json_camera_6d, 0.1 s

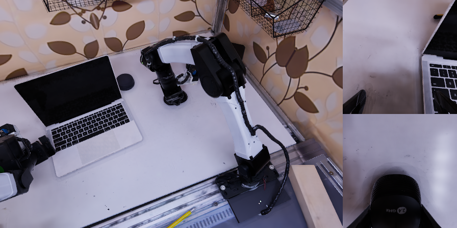R 14 -68 885, 24 49 84, 31 78 -55, 58. L -464 115 735, -36 -22 91, 85 -47 22, 93. Camera 715, 0 -56 -83
{"right": {"position": [0.014, -0.068, 0.885], "rotation": [0.919, -0.391, -0.039, 0.308, 0.778, -0.547], "gripper": 0.058}, "left": {"position": [-0.464, 0.115, 0.735], "rotation": [-0.380, -0.854, -0.354, 0.853, -0.472, 0.223], "gripper": 0.093}}

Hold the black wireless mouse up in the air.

{"right": {"position": [0.014, -0.068, 0.885], "rotation": [0.920, -0.391, -0.039, 0.308, 0.778, -0.547], "gripper": 0.017}, "left": {"position": [-0.464, 0.115, 0.735], "rotation": [-0.380, -0.854, -0.355, 0.853, -0.472, 0.223], "gripper": 0.093}}
